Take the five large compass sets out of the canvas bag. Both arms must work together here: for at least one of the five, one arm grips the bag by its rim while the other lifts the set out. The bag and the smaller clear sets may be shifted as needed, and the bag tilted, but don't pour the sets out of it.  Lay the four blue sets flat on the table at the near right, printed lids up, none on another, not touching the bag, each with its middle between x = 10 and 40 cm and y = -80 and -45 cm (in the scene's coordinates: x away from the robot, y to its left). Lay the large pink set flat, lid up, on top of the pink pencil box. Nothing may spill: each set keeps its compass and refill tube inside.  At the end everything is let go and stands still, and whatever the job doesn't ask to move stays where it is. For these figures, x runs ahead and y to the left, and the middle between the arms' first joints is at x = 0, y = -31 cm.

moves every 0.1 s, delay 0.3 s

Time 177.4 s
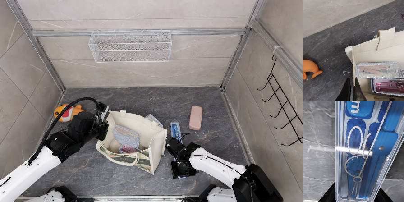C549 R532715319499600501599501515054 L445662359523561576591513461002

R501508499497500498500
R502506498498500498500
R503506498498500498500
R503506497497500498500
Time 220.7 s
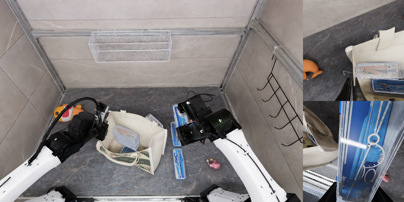C549 R532654338484592535593503535055 L445662359523561576591513462003

R512516498499505501500
R508516498499502502500
R506519498499501501500
R509529495496501500500
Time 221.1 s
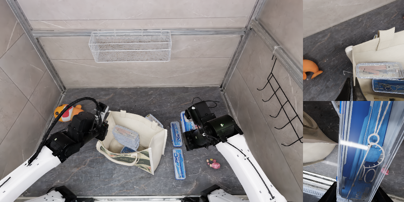C549 R539662335489595529596503527055 L445662359523561576591513462003

R505520497498500500500
R505520499498500501500
R505522499498500501500
R508530495496500500500
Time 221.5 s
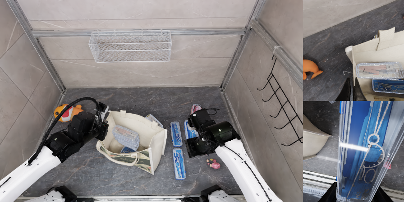C549 R543672330493598521597502523055 L445662359523561576591513462003

R505522497
R505521498498499500500
R506523498498499500500
R509530495495500499500
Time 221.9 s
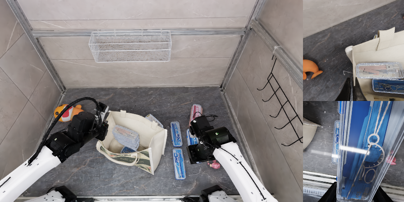C549 R547683326496599512598501520055 L445662359523561576591513462003

R507523497497500500500
R506524499498499500500
R505527501499499500500
R506534499497499500500
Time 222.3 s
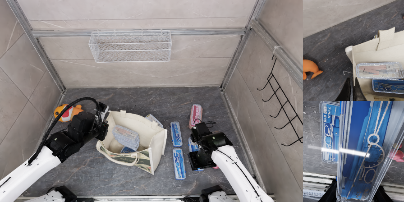C549 R550693321499600504598500518055 L445662359523561576591513462003

R504523503
R501520508
R498518512504498502500
R498521510503498501500
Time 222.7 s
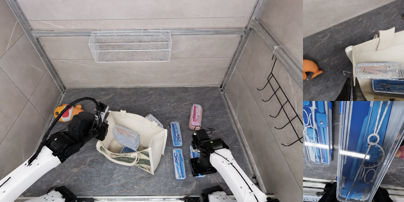C549 R552704317501600496599499516055 L445662359523561576591513462003

R498519509
R498514510503499502500
R498508511504499502500
R498506511503499502500
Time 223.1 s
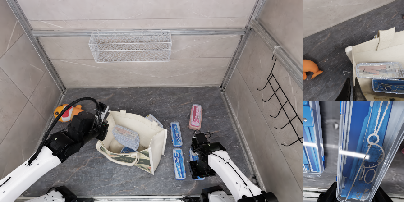C549 R553711317502600495599499517055 L445662359523561576591513462003

R498506509502499501500
R498507508
R498507507
R499507507
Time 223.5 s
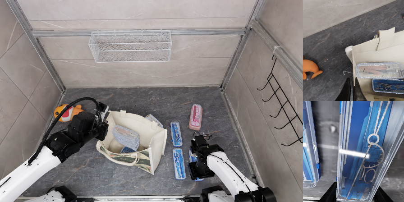C549 R553715318501600497599499517055 L445662359523561576591513462003

R499505507
R499503505
R499503505
R499503505
